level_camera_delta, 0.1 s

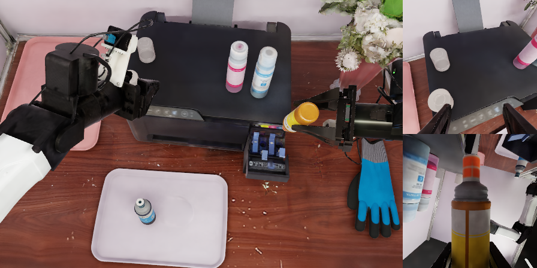R 178 540 314, -93 27 23, -15 27 -95, 36. L -118 555 401, 44 54 72, 88 -10 -46, 60. Camera 830, 0 89 46, 100 0 0

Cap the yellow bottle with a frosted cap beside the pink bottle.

R495503502468507506484 L469523513494487512501
